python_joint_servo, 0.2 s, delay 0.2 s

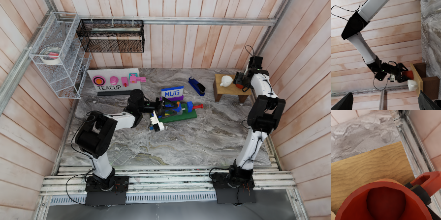R joints -14 121 105 -39 2 6, 527 -445 133, 53 -18 -83, -36 -93 -2, 79. L joints -27 101 49 56 70 97, 280 -20 229, -14 -99 1, 18 -3 -98, 80. Camera -180 50 950, 54 -3 -84, -3 -100 2
right.servo_j([-0.246, 2.115, 1.834, -0.677, 0.044, 0.110])
right.gripper.move(0.079)
left.servo_j([-0.476, 1.755, 0.852, 0.969, 1.227, 1.687])
left.gripper.move(0.080)

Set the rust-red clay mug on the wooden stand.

right.servo_j([-0.242, 2.008, 1.812, -0.759, 0.044, 0.117])
right.gripper.move(0.080)
